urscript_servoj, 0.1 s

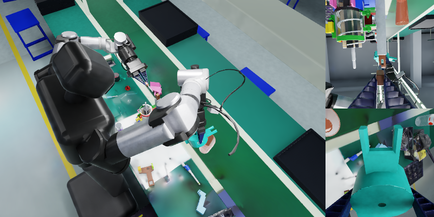R joints -125 -51 117 -83 -113 93 -25, 381 -283 344, -11 -50 -86, -27 -81 51, 82. L joints -30 71 -30 -92 146 65 4, 355 127 323, 2 -94 -35, 100 2 3, 12. Camera 26 -536 1228, 29 45 -84, 83 -55 0
servoj([-2.1747, -0.8826, 2.0388, -1.4443, -1.9771, 1.6317, -0.4371]) # right
rq_move(53) # right
servoj([-0.5256, 1.2333, -0.5299, -1.6062, 2.5518, 1.1355, 0.0680]) # left
rq_move(226) # left

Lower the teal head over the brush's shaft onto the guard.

servoj([-2.1098, -0.9069, 1.9319, -1.4442, -1.9117, 1.6915, -0.4144]) # right
rq_move(92) # right
servoj([-0.4397, 1.2810, -0.4697, -1.6559, 2.5666, 1.1178, 0.1644]) # left
rq_move(255) # left
